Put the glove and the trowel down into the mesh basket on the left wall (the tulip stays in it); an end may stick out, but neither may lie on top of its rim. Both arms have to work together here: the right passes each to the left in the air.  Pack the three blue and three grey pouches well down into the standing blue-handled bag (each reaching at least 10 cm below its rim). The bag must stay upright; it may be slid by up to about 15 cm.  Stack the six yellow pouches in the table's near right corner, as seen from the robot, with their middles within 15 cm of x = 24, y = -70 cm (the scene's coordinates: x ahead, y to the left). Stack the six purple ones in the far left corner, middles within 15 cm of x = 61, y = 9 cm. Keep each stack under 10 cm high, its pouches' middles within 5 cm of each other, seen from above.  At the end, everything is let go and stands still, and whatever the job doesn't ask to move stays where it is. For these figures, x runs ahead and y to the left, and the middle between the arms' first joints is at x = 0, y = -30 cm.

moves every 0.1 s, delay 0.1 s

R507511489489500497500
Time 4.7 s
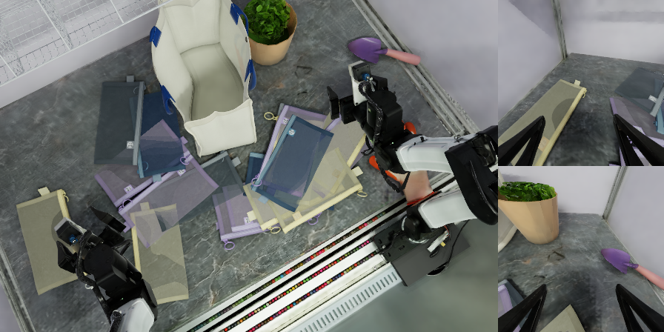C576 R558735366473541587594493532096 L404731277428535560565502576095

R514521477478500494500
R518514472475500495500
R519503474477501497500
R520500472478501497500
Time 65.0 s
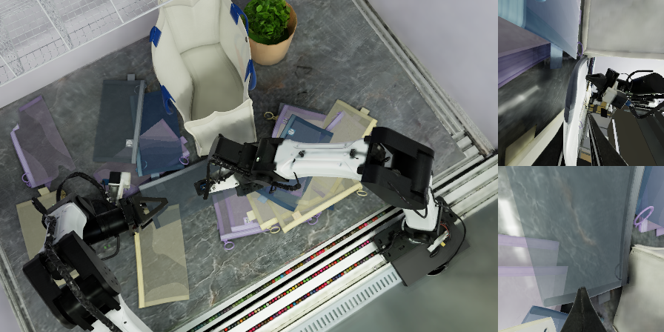C576 R487752310466594510464477591000 L450744292587527541522404516023

R507507498499500497500 L496495502504499500492
R507507498499500497500 L496496502504499501492
R507508498499500497500 L496496501503500501493
R507507498499500497500 L496497501503500501495
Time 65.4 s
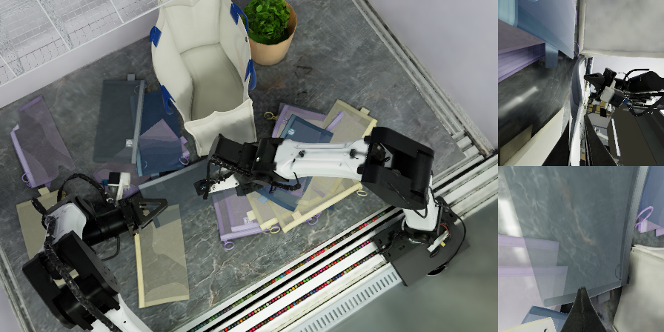C576 R487752310466593510465477591000 L450743292587525542521403514012

R508507498499500497500 L497497501502500501495
R508508498499500496500 L497499501501500500495
R508508497499500496500
R508508497499500496500
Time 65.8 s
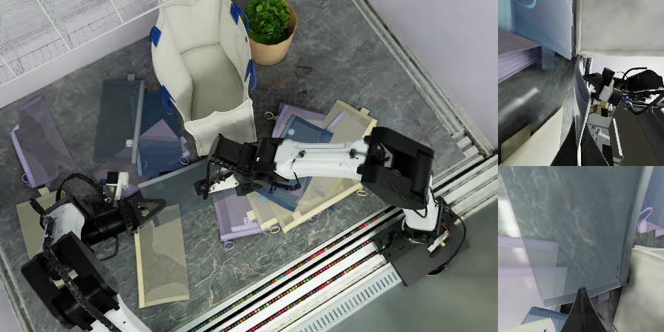C576 R487752310466593510465477591000 L449742292587525542522403512003

R509507498499500496500
R509507498499500496500 L500502500499499500506
R511504497498500493500 L500500499498499499500
R513501496497500490500 L501498498
R518478496497502490500 L502485494497500499500
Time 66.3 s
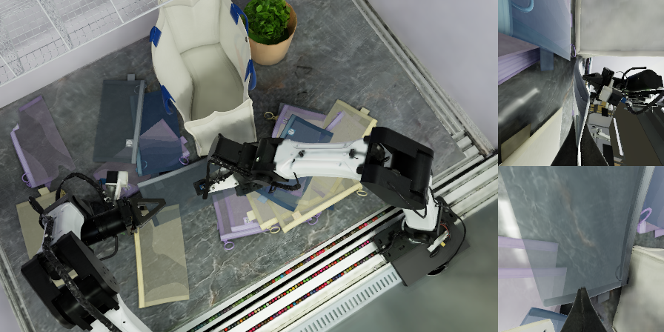C576 R487752310466594510464477591000 L449742292587525542522403512003

R523456495497504491500 L504472489496500499500
R531435495498512495500 L505460486496500500500
R529413497501519503500 L507451485497500502500
R539403501502531510500 L506450486499501504500
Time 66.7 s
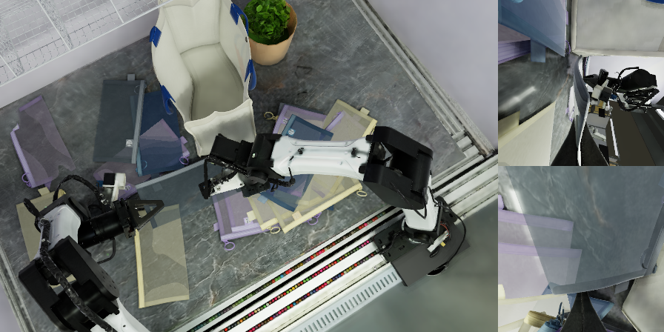C576 R495749308481598506466488593000 L449736290587524543520403514003

R549406503503540512500 L506455486500501505500
R568430505499548508500 L505472488499502504500
R582453509496552504500 L505486490498502503500
R587468515493557501500 L505496492497502502500
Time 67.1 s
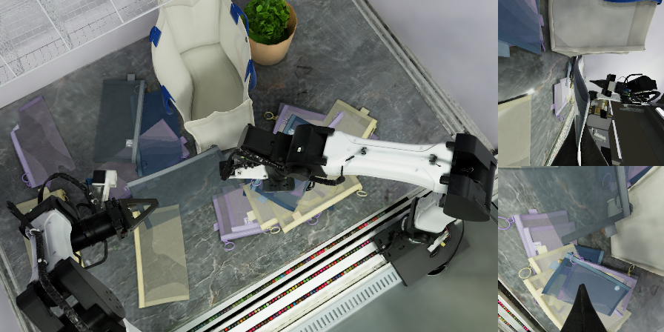C576 R509726306476596511499489599000 L449724289586525545522403512003

R588471522492561501500 L505499493498503502500
R557469544493561502500 L505499493498503502500
R530469563494559503500 L505499493498503503500
R508475551498541503500 L504499495499502503500
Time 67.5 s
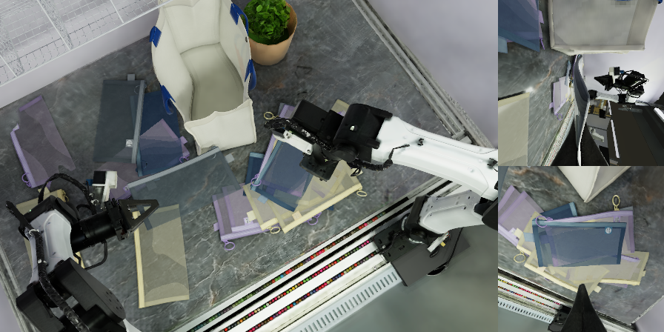C576 R533720316487598512555497584000 L449723288586526544522403514003

R500480528501523504500 L503498496500502503500
R501482504503509504500 L502498499
R500480501504505504500
R499480503506503505500
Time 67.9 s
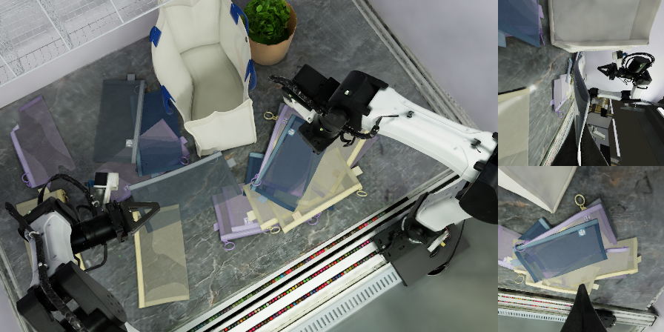C576 R535720325492599510575499567000 L450723286586528542524404514003

R498479504506502505500
R498481504506502505500
R499483504505501504500
R500490503504501502500
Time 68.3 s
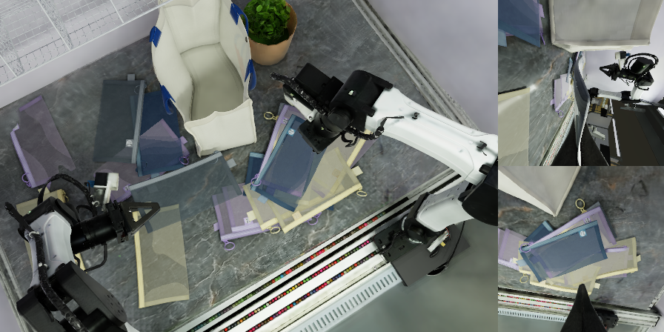C576 R534717325489599512576501565000 L450723286586528542524404515003

R501497502
R501501502
R501502501
R501502501
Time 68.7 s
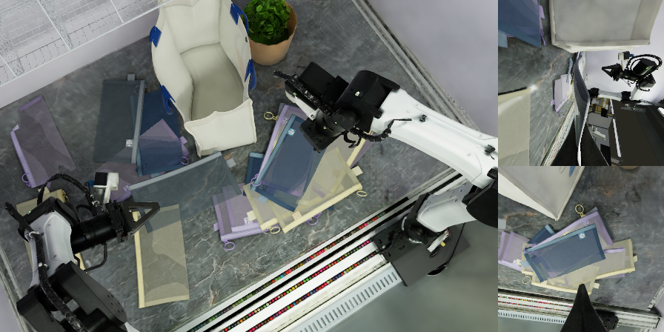C576 R534715326488598515576500565000 L450723286586528542525404514003

hold
hold
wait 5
L492482484495498508500
L485465468491497516500
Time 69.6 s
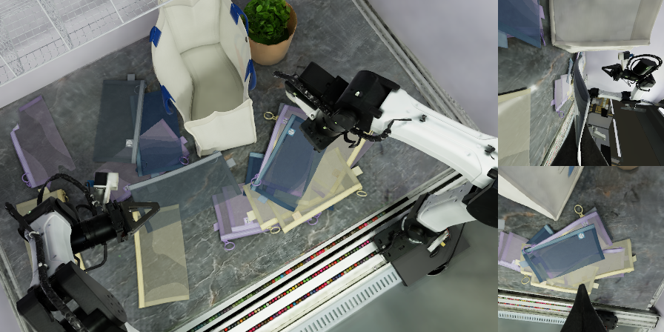C576 R534715326488598515576499564000 L450723286586529542525404514003

L476447465492493523500
L469441468494488525500
L466443481495485524500
L465445491497484523500
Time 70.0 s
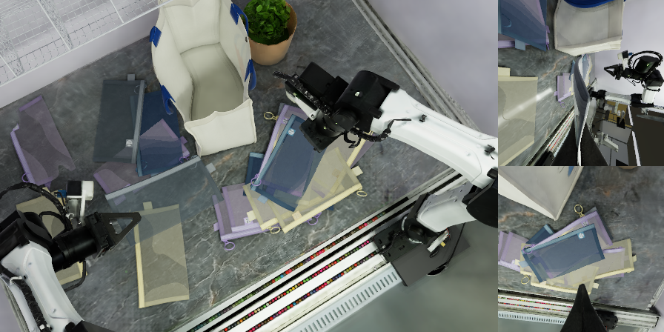C576 R534715326488598515576499564000 L443704278572549549547413517003

L464443501500482522500
L464440507503481521500
L467436513506481520500
L469432519509481521500
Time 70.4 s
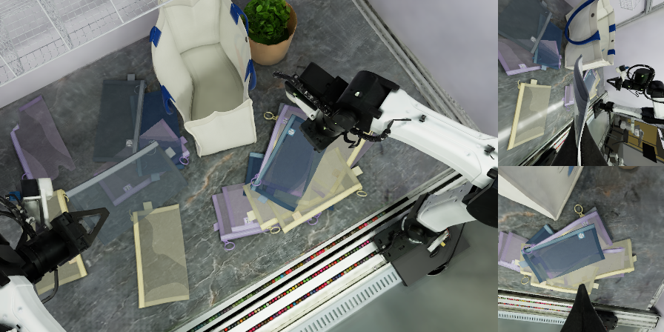C576 R534715326488598515576499564000 L434683278550561562564426522003

L475430525512483521500
L480429530514484521500
L493431540515487520500
L499434546516488519500
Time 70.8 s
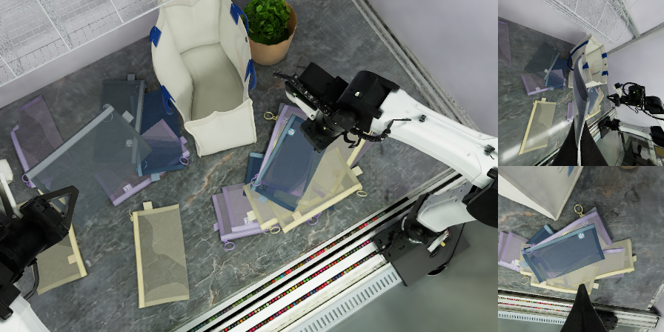C576 R534715326488598515576499564000 L430661284527560575575438523003

L510448556516492519500
L514462564514494518500
L518484572510497517500
L520494576509499517500
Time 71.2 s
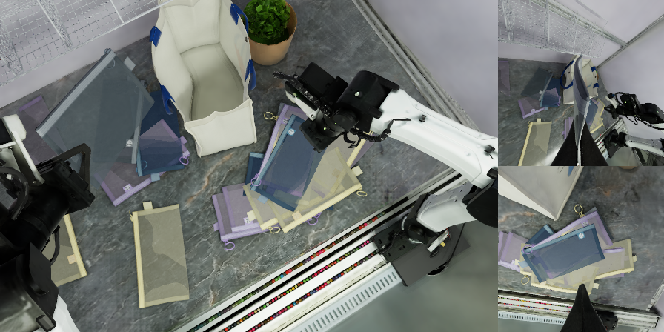C576 R534715326488598515576499564000 L442644297519553583585449514003

L525504574508499518500
L529506571508500518500
L534509567508501518500
L537511565508502518500
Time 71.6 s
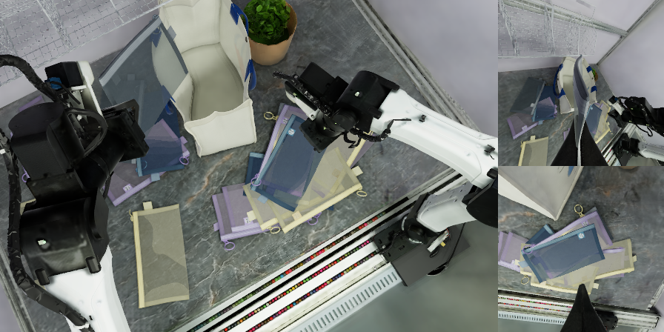C576 R534715326488598515576499564000 L458649315519556581592461506003

L534521557504502515500
L531529551501503512500
L518539542496500508500
L509546537493499505500
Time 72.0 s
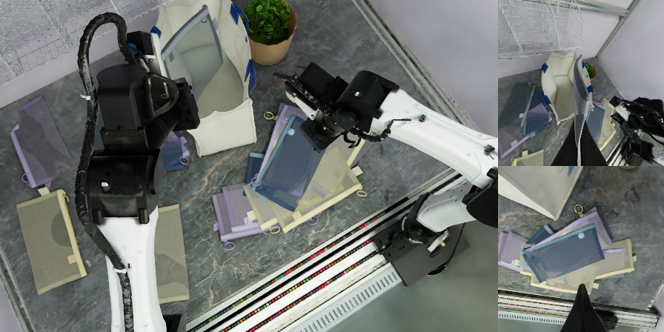C576 R534715326488598515576499564000 L473659328520561577595470499003

L501549538492496503500
L498551541492493502500
L494549547495490502500
L492549550497488502500
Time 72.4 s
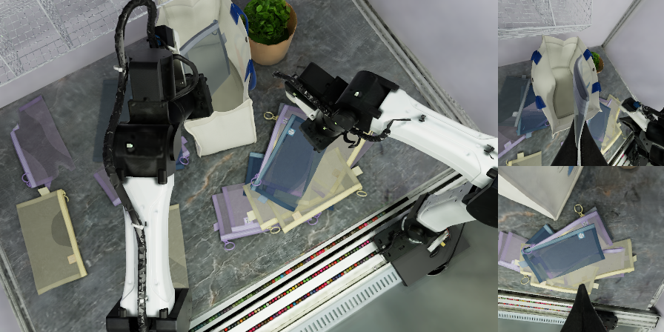C576 R534715326488598515576499564000 L475675336519570569596472503003

L491548550500486502500
L492546551502484503500
L503549544501487503500
L514555539500490504500
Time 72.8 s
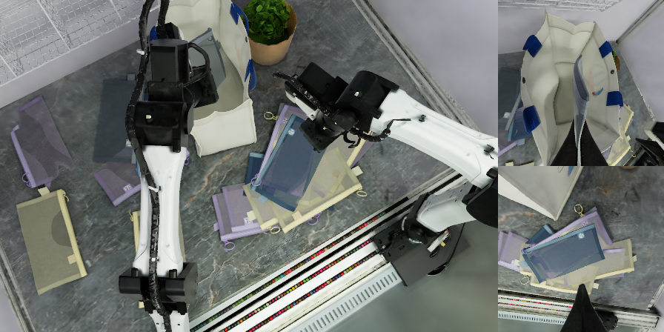C576 R534715326488598515576499564000 L475691346511576564595473515003

L512540529501493503500
L504523523503494503500
L495510520505495503520
L492505519506495503520
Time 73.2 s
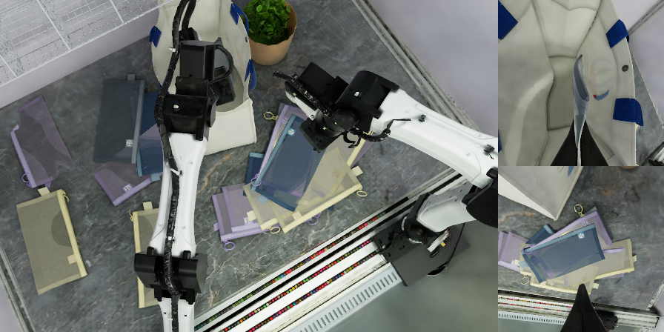C576 R534715326488598515576499564000 L481702349509579561595475519006

L492505519505495502512
L492507517505496502500
L494507515504497502500
L495506510503498501500
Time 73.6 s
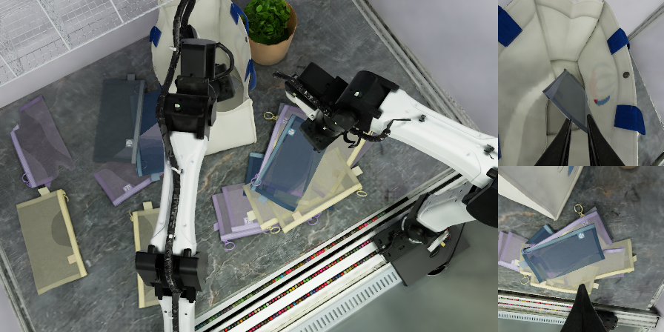C576 R534715326488598515576499564000 L480702352506577563595476520022

L497504506
L498505503
L498504500
L499504499
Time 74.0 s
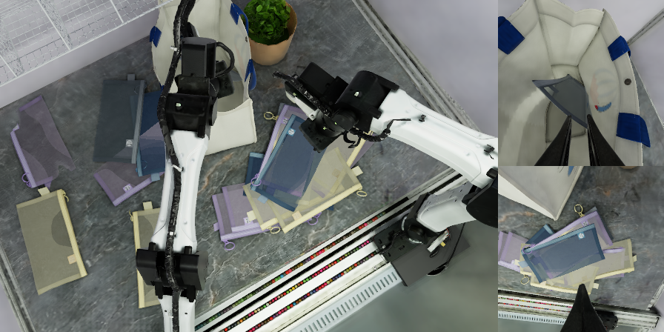C576 R534715326488598515576499564000 L479702354504575566595476521022

L500503498
L501503498
L501503498
L501503498
L501503498
L501503498
L501502498
L502502498
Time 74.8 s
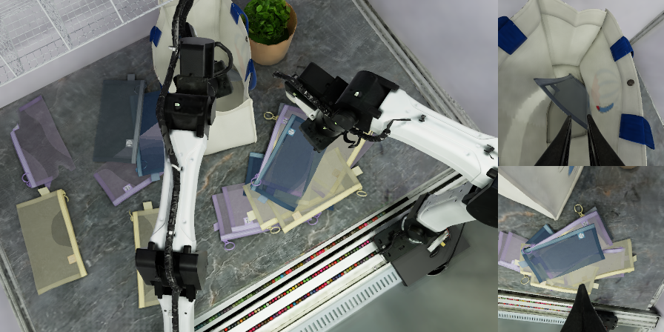C576 R534715326488598515576499564000 L478703355504575566595476522022

L501501498
L501501498
hold
hold
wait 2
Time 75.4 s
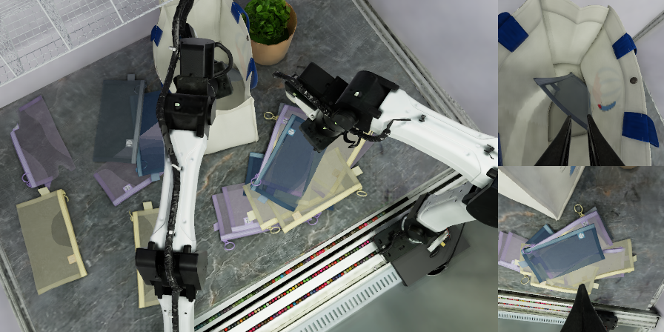C576 R534715326488598515576499564000 L478703354504576565595476522022

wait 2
L501484498503500500500
L501470495505501500500
L500454490508503500500
L498437485511505500500
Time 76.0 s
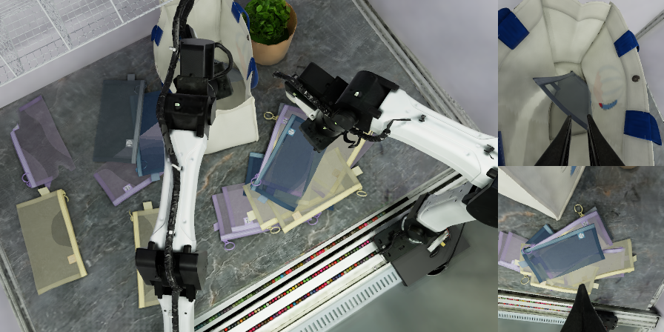C576 R534715326488598515576499564000 L478704353504577564595477522022

L496418480516505498500
L492405476519505498500
L497412469517500493500
L504425466515496489500
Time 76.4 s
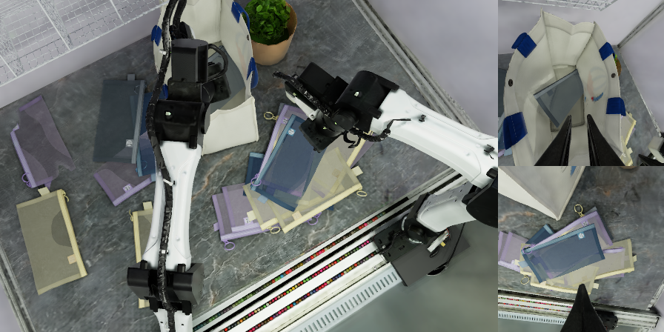C576 R534715326488598515576499564000 L478689348508572569595473517022

L516449461510494486500
L524461460508492483500
L530468460508492482506
L532470461509492481506
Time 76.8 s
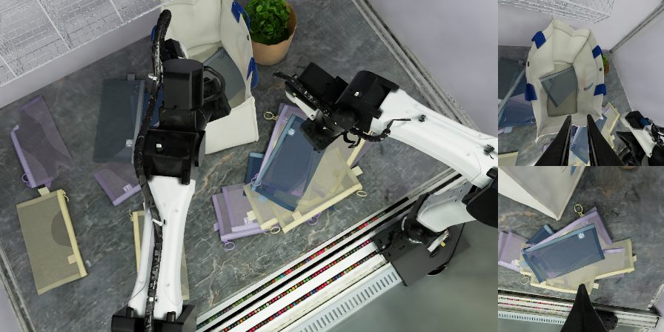C576 R534715326488598515576499564000 L481682334512570570590462522023

L529474464511491480506
L527477467512491479500
R501521509493495495500 L527484471512490478500
R503542518487490490500 L527488475512490478500
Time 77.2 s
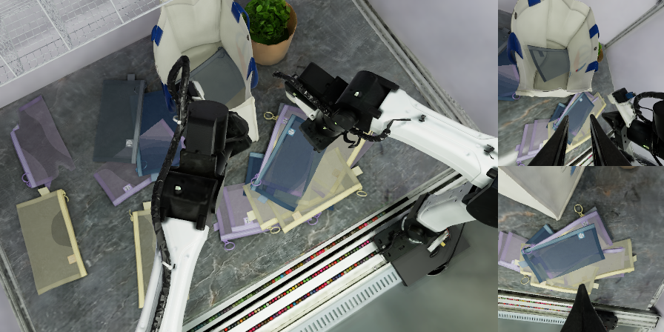C576 R534715326489598515576499565000 L491685319519569569581449529030

R504560527483489485500 L526494479512490477505
R502562531483490486500 L525497481512490476505
R496549527489492492500 L524501482513489475505
R493539523494494496500 L524502483513489474500
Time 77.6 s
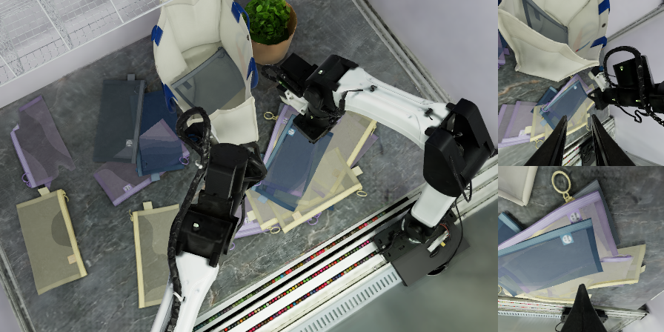C576 R537736334507600496572498569000 L500696308526566570567436536035

R493527514498496500500 L525503483514489473500
R493520509 L525503484514488472500
R495514505500499502500 L526504482514488470500
R498513501 L527504481514488468500
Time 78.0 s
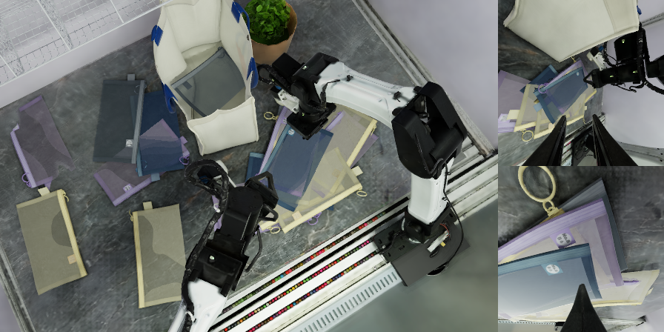C576 R535746338510599493570498571000 L507712297533561572550424542036

R502514497 L525517471508490472500
R505515494497500499500 L523529462503492476500
R505512494497500499500 L515509477504494482500
R505509494497500499500 L509486497508494486500
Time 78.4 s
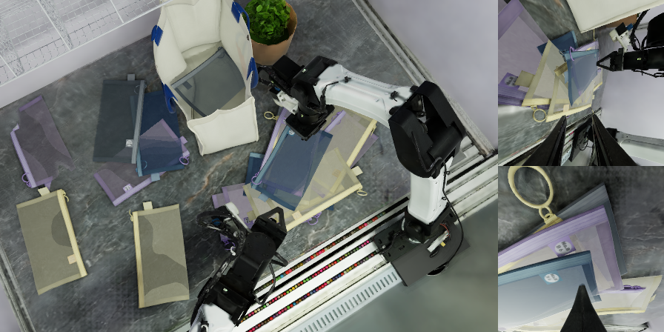C576 R535749338509599494570498571000 L514732281539560570534420549036

R505508495497500498500 L506466516512494489500
R505508495496500498500 L504466517512495491500
R505507495496500498500 L502472513509496494500
R505507495496500498500 L502475511508497495500
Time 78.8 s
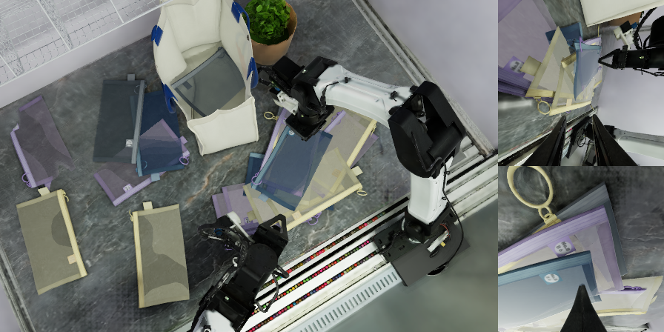C576 R535749338509599494570498571000 L516732280541556572527417549036

R505507495497500498500 L502478509507498496500
R505507495497500498500 L502482508506498497500
R505507495497499498500 L502488505504499498500
R505507495497499498500 L502494503
